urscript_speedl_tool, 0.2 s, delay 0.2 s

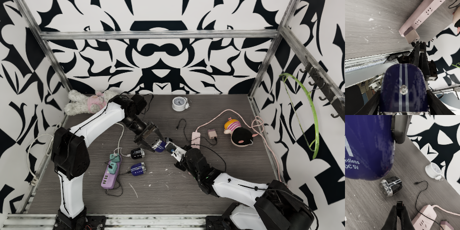R 25 764 418, -45 41 79, 62 -50 61, 9. L -62 703 406, 70 59 -40, 70 -46 55, 57. Camera 891, 0 78 63, 100 0 0

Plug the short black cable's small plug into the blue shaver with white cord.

speedl(in_tool([-0.011, -0.010, -0.005, 0.01, 0.16, -0.09]), a=5) # right
rq_move(255) # right
speedl(in_tool([0.004, 0.025, 0.005, -0.09, -0.07, -0.03]), a=5) # left
rq_move(214) # left
